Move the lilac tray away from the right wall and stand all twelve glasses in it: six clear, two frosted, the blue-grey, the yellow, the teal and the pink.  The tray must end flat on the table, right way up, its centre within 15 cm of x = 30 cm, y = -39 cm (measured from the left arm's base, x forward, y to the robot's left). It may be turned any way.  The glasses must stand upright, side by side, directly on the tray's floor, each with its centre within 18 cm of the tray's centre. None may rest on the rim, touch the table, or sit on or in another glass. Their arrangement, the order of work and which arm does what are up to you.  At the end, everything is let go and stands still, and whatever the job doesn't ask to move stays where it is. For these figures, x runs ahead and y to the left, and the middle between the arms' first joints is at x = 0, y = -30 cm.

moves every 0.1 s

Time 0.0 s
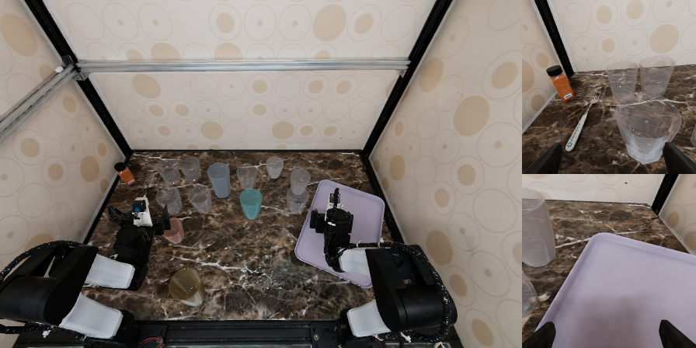C550 R567687364521547586598487484093 L407674360481516597597515517094

R500502494495500500500
R500504488489499499500
R498496485486497500500
R495486487485495500500
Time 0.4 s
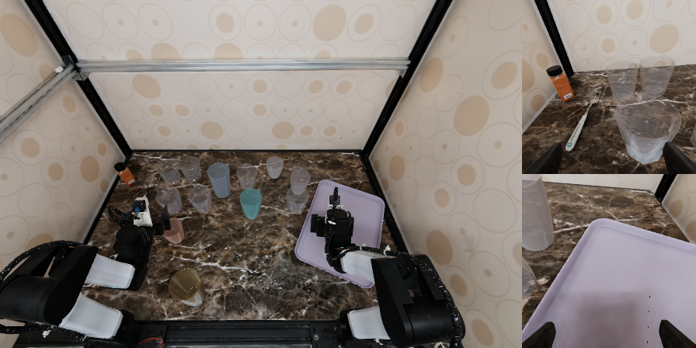C550 R567688360520555581598485486093 L407674360481516597597515517094

R490474491483491502500
R486471491479488504500
R484470494479487504500
R483472495479487504500
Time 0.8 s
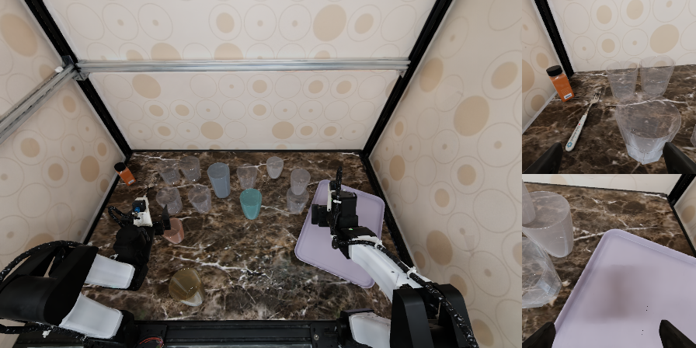C550 R563676362510565575599488497093 L407674360481516597597515517094

R479479496479487504500
R476483498479487504500
R472492501479487503500
R470498502479487503500
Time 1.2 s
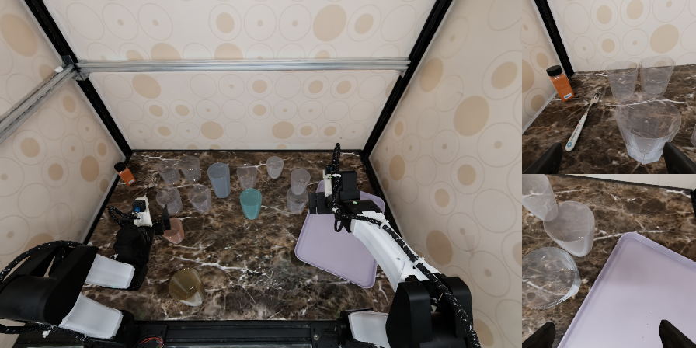C550 R557668365501577564599492509093 L407674360481516597597515517094

R466501506481486503500
R466502508484487503500
R475502505489491502500
R477503504492493502500
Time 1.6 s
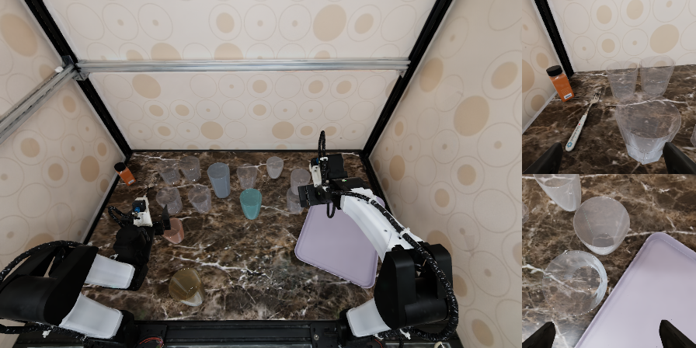C550 R549669369493585552598496520093 L407674360481516597597515517094

R480502505494495502500
R480500509496495502500
R481500508498497501500
R484500506
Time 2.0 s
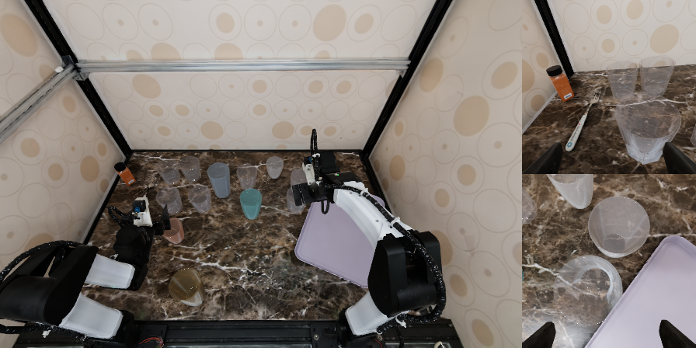C550 R544671371491587549597497524093 L407674360481516597597515517094

R486499505
R489498506
R490498506
R489498506
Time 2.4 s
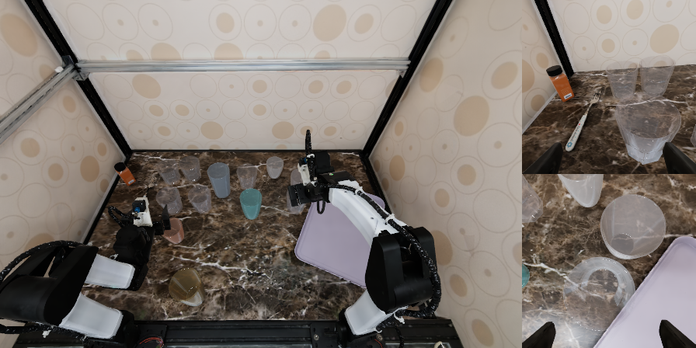C550 R540673371489587547597498525093 L407674360481516597597515517094

R489498507501500501500
R492497507
R494494507
R496493507503501501500
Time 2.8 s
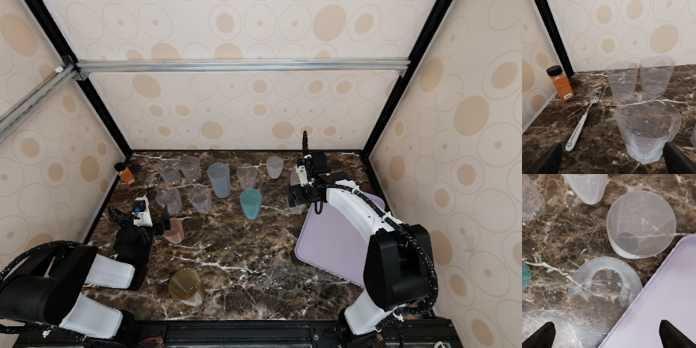C550 R539674371489588546597498526093 L407674360481516597597515517094

R496493507503501501500
R496493507503500501500
R496493507
R496494506
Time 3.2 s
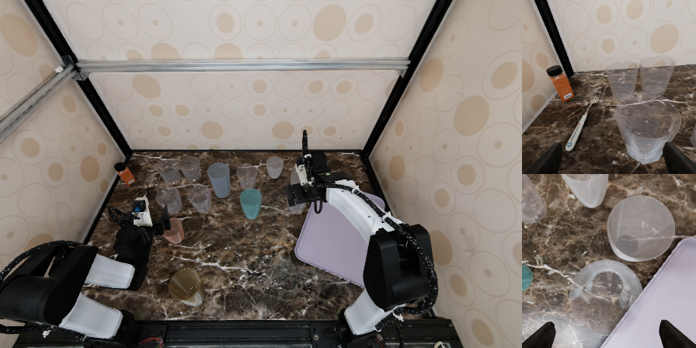C550 R539673372489587548597499526093 L407674360481516597597515517094

R497495505
R499499502
hold
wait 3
R499507509502501500500 L500501496496500500500
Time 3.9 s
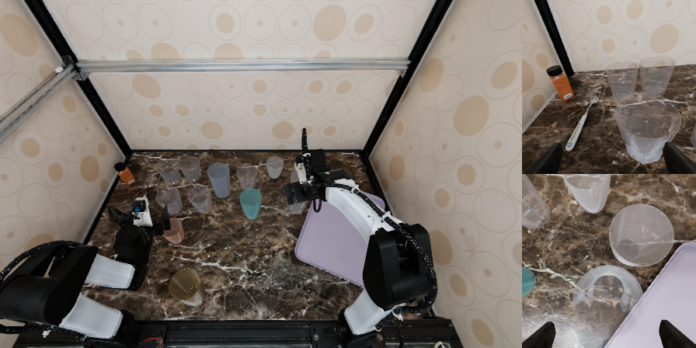C550 R538672373488587549597499525093 L407675360481517597597515517094

R497514517505501500500 L501503493492499501500
R496524518504500500500 L507500484489502502500
R497531514502500500500 L512501477486504502500
R499532504498500500500 L517500470484507503500
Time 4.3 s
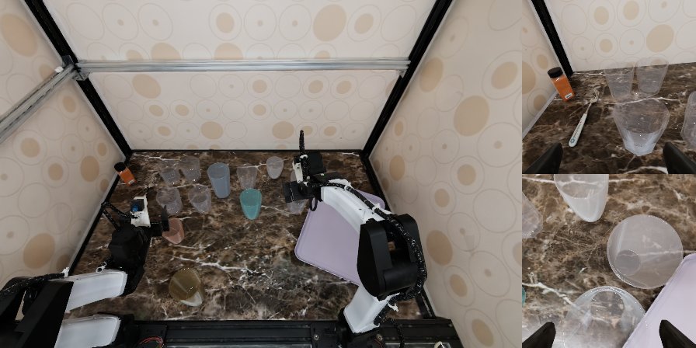C550 R537678379489585552597498525093 L409669356483520596598516514094

R500530497496500499500 L518503464481509504500
R501519494496500499500 L518507461477512505500
R501512494 L519508460474514506500
R501509494 L522506462474517506500
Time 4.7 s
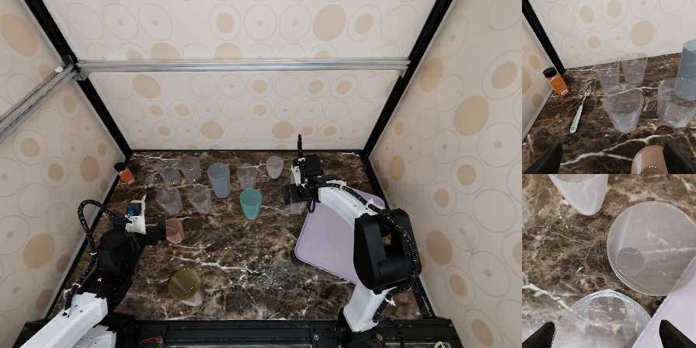C550 R537682379489586550597498525093 L414662345492530595598519503094

R501509494 L525505462475520506500
R501509494498500500495 L524506463476520506500
R501508494498500500495 L523504464478521506500
R501508494498500500492 L523502464479521506500
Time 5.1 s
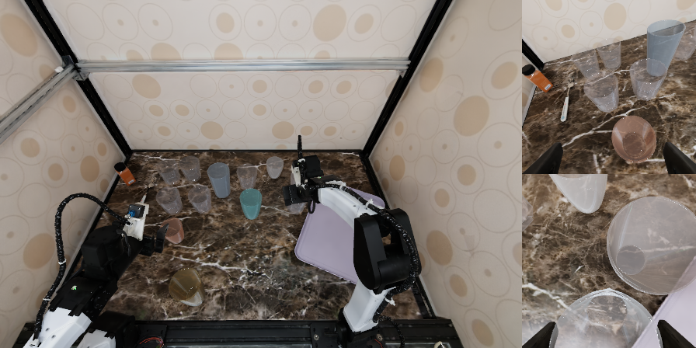C550 R537683378489586549597498525088 L420659336506546589596521482094

R501505495498500500492 L522498464481520506500
R500502497499499500492 L521497464481520505500
R500501498500499500492 L520497463482520505500
R502496493497499499495 L519498463482519505500
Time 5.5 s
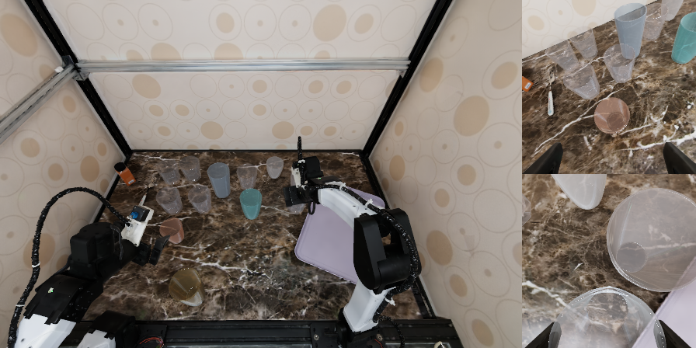C550 R537684378489587549597498525084 L426656327519559579591521463094

R504492488495499499495 L520500463482519505500
R509481486495499498506 L520502463481519505500
R514471484494500498500 L518502463481518505500
R521461484496502499500 L518502462481518505500
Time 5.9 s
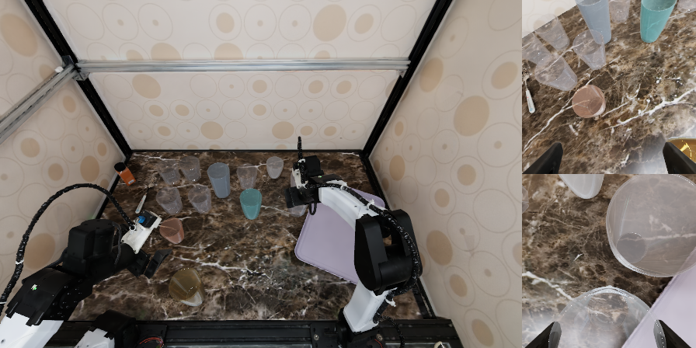C550 R538683374491589544597498524084 L432654318528571564582517445094

R525451488499503500500 L518502461482517505500
R528446491502505500500 L519502460482516504500
R528446492503505500500 L518503459482515504500
R527449491503505500500 L518503460483512503500
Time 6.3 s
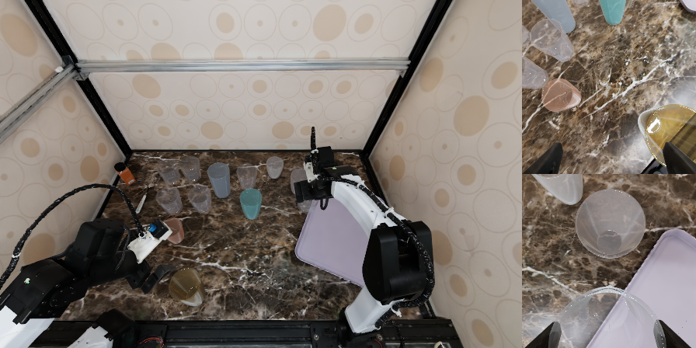C550 R547672372494590544598498518084 L439654307535581547570511429094

R528451490502506500500 L519504461484510503500
R531452494505506500500 L518504466488507502500
R533452498507506500500 L514504473491503502500
R534467504509506500500 L511505481495500502500
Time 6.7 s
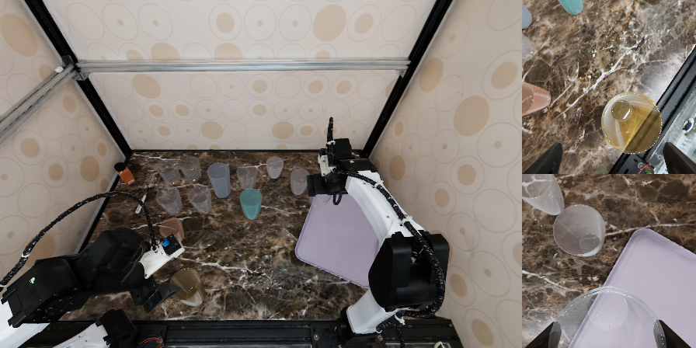C550 R557663372498589546600498509084 L447655297540585533559504419094

R532481510510506500500 L510507485497498501500
R523500512508506500500 L506510490498498502500
R514512511507505500500 L503514495498498502500
R507508510506503500500 L500512499499498502500
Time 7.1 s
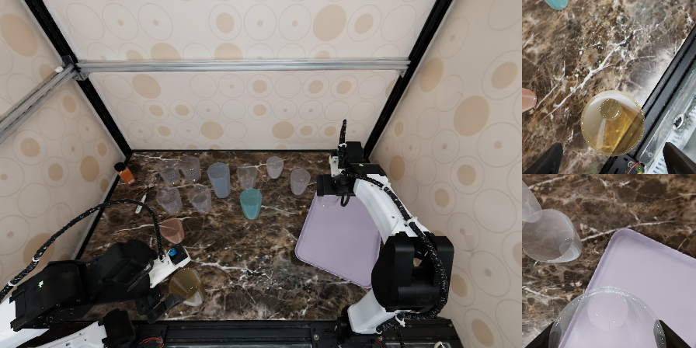C550 R564667373501588548600498502084 L450658293540586530557502418094

R504507510505502500500 L499507501
R504506511505502500500 L499503501
R503510509503502500500 L499502501
R503512507 L499502500
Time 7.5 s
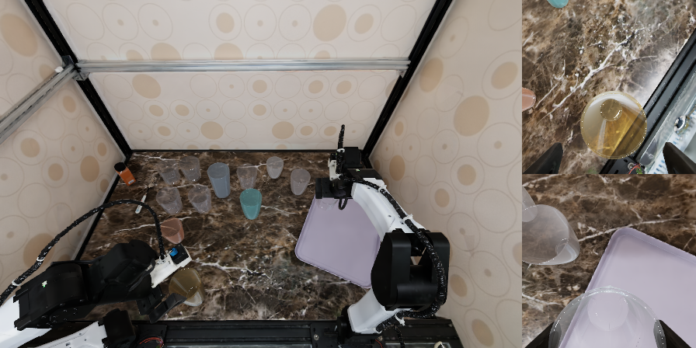C550 R564671374501587549600498501084 L450658293540586530558502419094

R504508508 L498503500
R504505508 L499503500
R504502508503501500500 L499502500
R504503507
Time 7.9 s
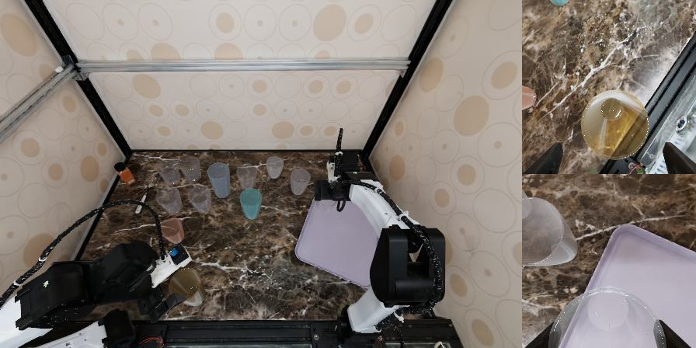C550 R564675374501587549600498501084 L449659293539587531559502419094

R504503506501501500500
R503505504
R502503504
R502500503
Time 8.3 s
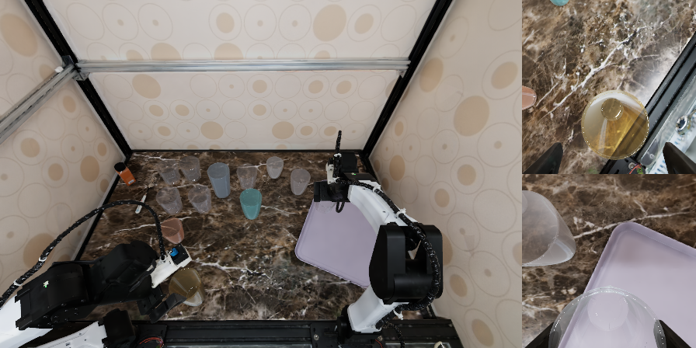C550 R564677374501588548600498501084 L449659293539587531558502419094

R503497504
R503496504
R503496504
R503496504
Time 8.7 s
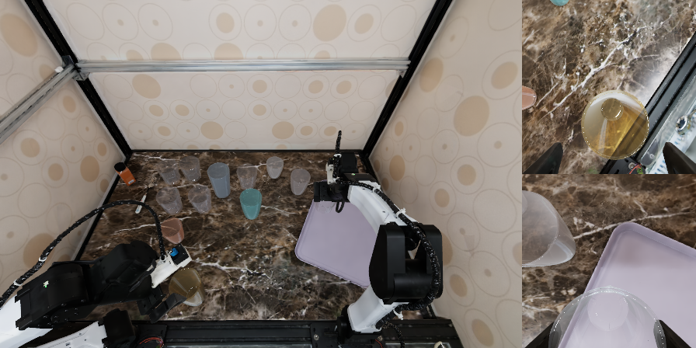C550 R564677375501587549600498501084 L449659293539587531558502419094

R502497503
R502497503
R502498502
R501498502
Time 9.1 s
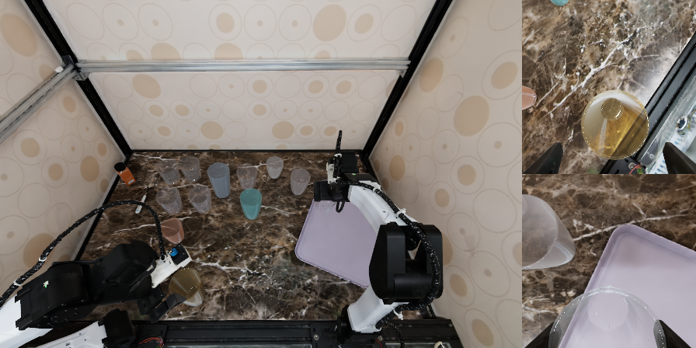C550 R564677375501587549600498501084 L449659293539587531558502419094

R500498501
R500498501
R500498501
R500498501
R500498501
R500498501
R500498501
R500498501
hold
R500498501
R501501507505500500500 L508506504502499497500
R503505513509500499500 L517513508503498495500
R503515506506500499500 L518523509503499496500
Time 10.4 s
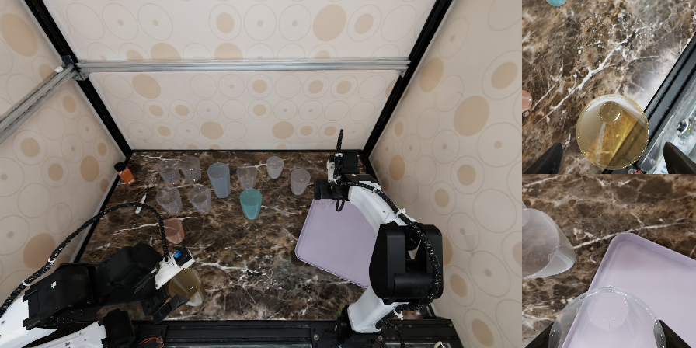C550 R565676378501584554600498500084 L451663293540586531558502419094

R502527495499500500500 L516527510502499497500
R501523492497499500500 L509523508501499500500
R500516495 L504519504499499502500
R500510496 L502510503
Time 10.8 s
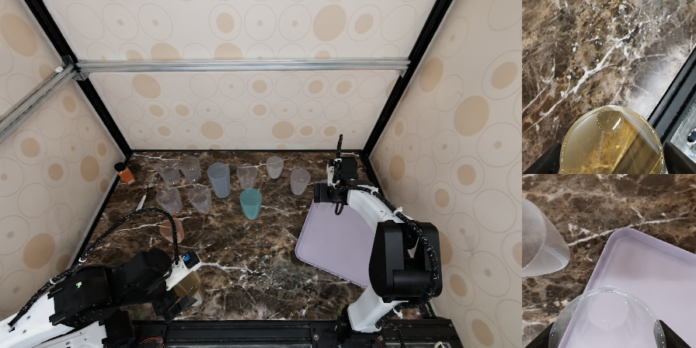C550 R565680377502584554600498500084 L453670294539587530558502419094

R500509496 L501505502
R500510495 L501502502
R500510494 L501502502
R500511495 L500502501500499500495
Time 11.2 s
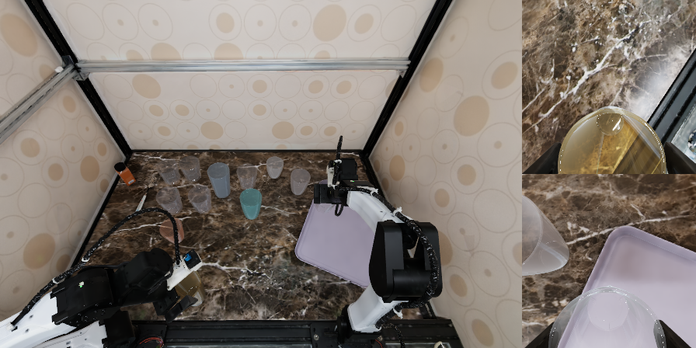C550 R565682377502585553600498500084 L454671295539587531558502419093

R499509497 L500502501500499500495
R499506499499499499514 L499503501500499500492
R500503500500499499510 L500501501500500500492
R499503499499499499507 L500501501500500500492
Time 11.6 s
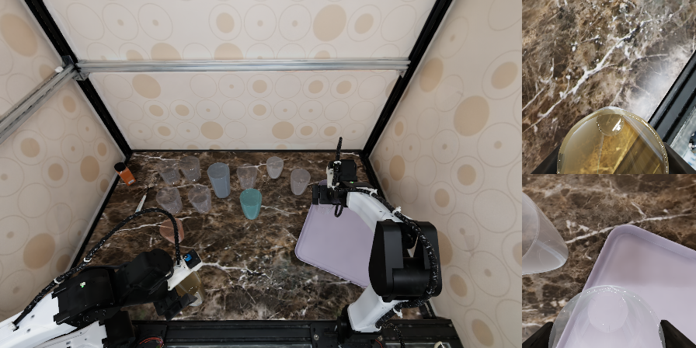C550 R565682377502584554600498500093 L454671295539587531559502419083

R499504498 L500500501500500500492
R499505497 L500500500500500500492
R499504497 L500500500500500500495
R500503497 L500500500500500500495
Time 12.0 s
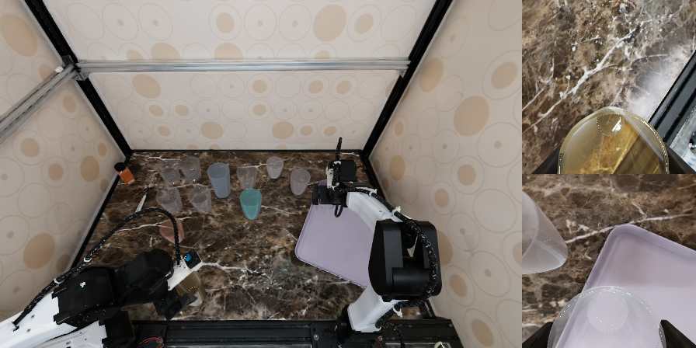C550 R565683377502585553600498500093 L454671295539587531559502419083

R500502497 L500500500500500500506
R500502498
R499497493 L496495497499500502500
R498491488497499500500 L492490495498500504500
R494488479499495500500 L489478497497498504500
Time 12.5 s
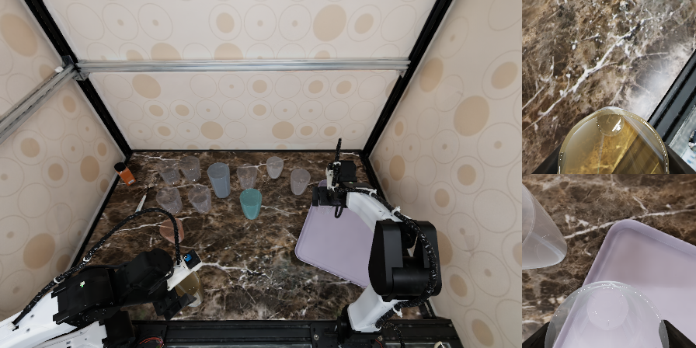C550 R565684375502586551600498501093 L453671294537588529559502419083

R491482472502491500500 L487467500498496504500
R489480465506484500495 L484461507500490501500
R487481464508478501495 L479463513501485499500
R488487465508474501492 L472473518501480499500
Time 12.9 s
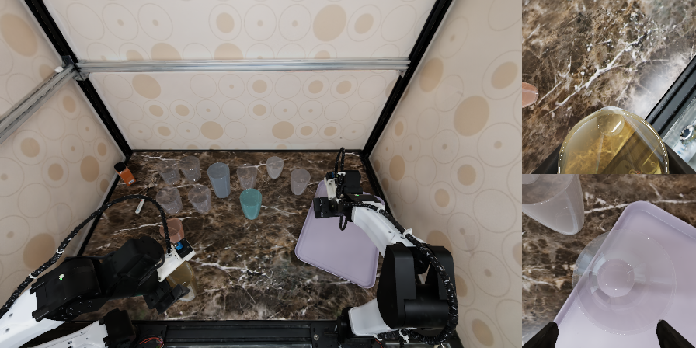C550 R563682363495585552599497515087 L449660297534588533566502425083

R489489470509473502492 L470479520501478499500
R489490473509472502492 L470484519501478499500
R487490475510472502492 L471486519502478499500
R486491475510472502492 L472487518503477498500
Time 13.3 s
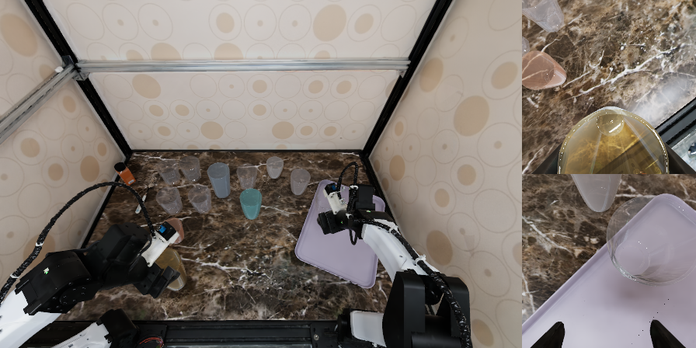C550 R561682353481583553593497538076 L440658304525588540583502444083

R486492474509472502492 L472487518503477498500
R486493473509471502492 L473487518503477498500
R486494471508471502492 L473487518503477499500
R485496467507471503492 L473487519503478499500
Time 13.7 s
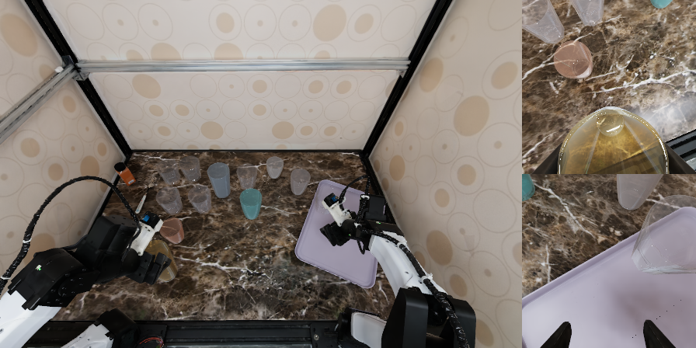C550 R560682346469579553581493558064 L431657310515588546594502465083

R485497466506471503492 L473488519503477499500
R485498464506472503492 L471487521503478499500
R484498463505472503492 L472486522504479499500
R484498461505472504492 L470485525505480499500
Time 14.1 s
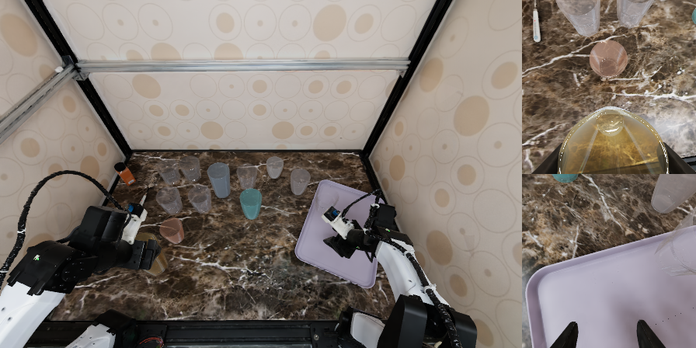C550 R559683337457577547565489576052 L422657315503588547599503488083

R484497460505472504492 L470485527505481499500
R484498458504475505492 L471485526505485499500
R484498458503477505492 L475485523505490500500
R485497466502483506492 L485485517506496500500
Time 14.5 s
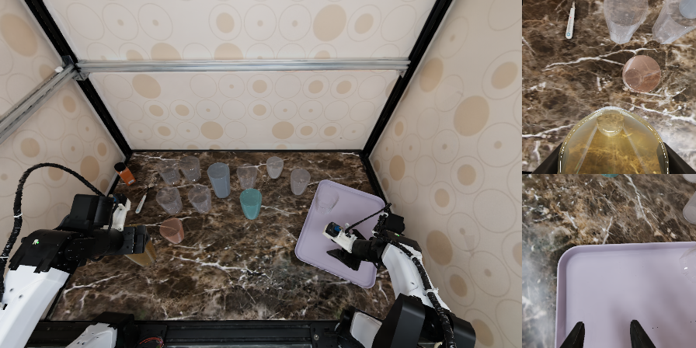C550 R558684328448576540547486587040 L412656322494589545600504507083

R486496470501487506493 L490485514506500500500
R487496472500491506500 L491486512505502499500
R488496475500494506500 L491486511505501499500
R488496477499496507500 L492486511505501500500
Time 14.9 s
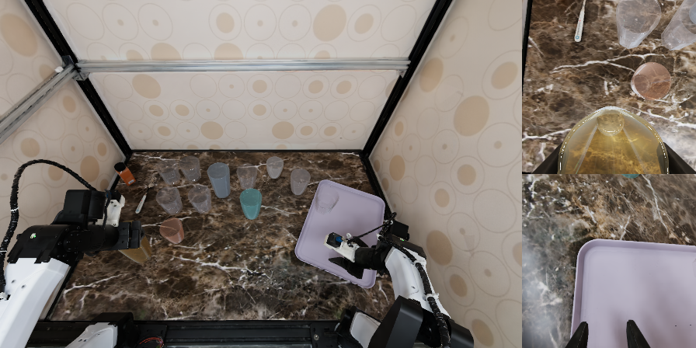C550 R557685322446575538540483590035 L408656324493589545599504510083

R488496480498498507500 L495487510505502500500
R488495481498499507500 L495486509505501500500
R488495483498500507500 L495486508505501500500
R488495483498501507500 L497486507505501499500
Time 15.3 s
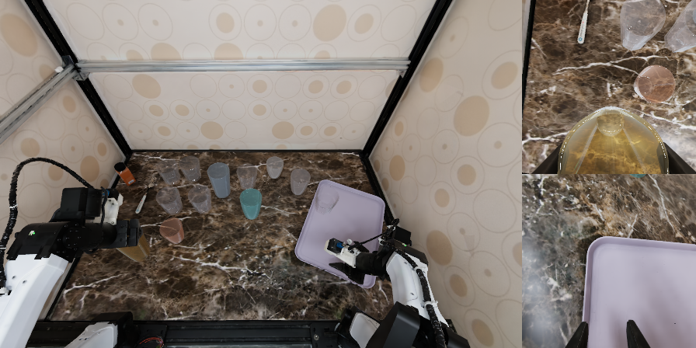C550 R557685319446575538539483590035 L406656325492589545599504510083

R489495484497501507500 L499487506505501499500
R489495485497501507500 L500487506505502499500
R489494488497500508500 L501487506504502500500
R489495489497500508500 L501487505504502500500
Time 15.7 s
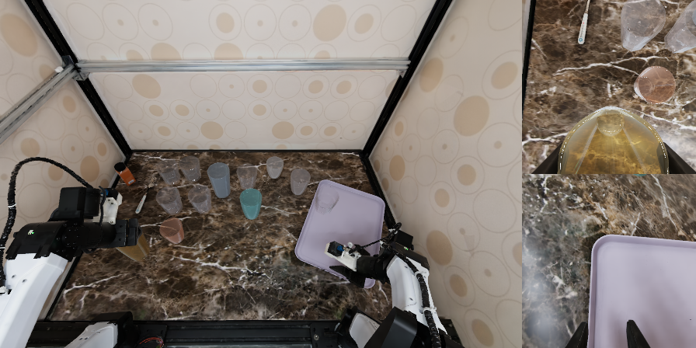C550 R557685317446575538539483590035 L406656326493589545599503510083

R489495491497500507500 L501487505505501500500
R488495492497500507500 L501490503504501500500
R488495492497500507500 L500494502
R489495492497501508500 L500496501
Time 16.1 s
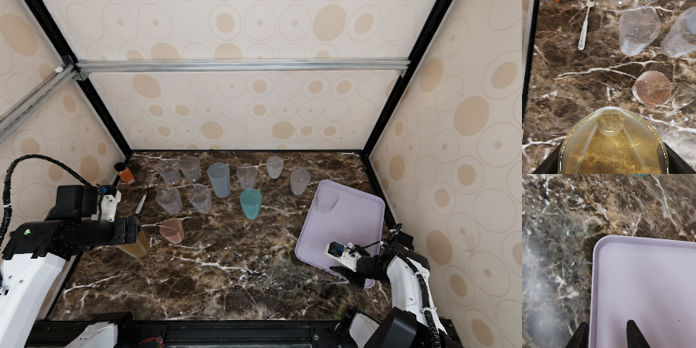C550 R557685316445575538540483590035 L406653327493588548600503509083

R490495493498501507500 L500497501
R492496495498500505500
R495497497499500503500
R498499499
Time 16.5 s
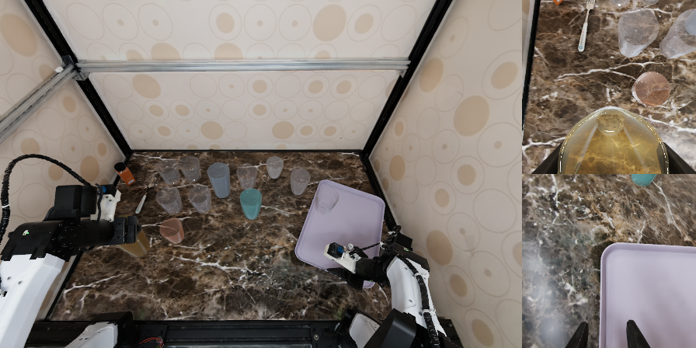C550 R554684315441572537540487591035 L406653327493587549600503509083

hold
hold
hold
R502510502
R503520504501501499500
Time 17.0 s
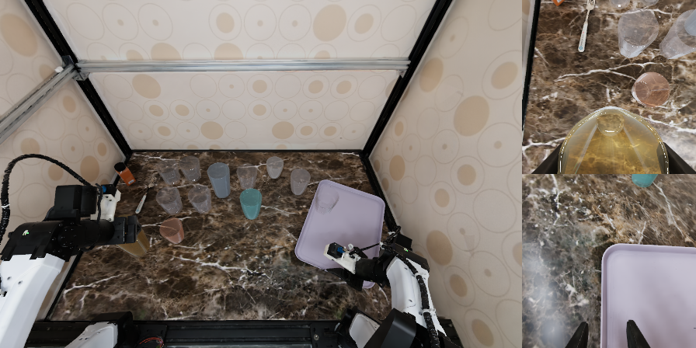C550 R554685314441572536540487591035 L406653327493587549600503509083

R503529504
R504533506503500498500
R506530508503500497500
R506527509504500497500
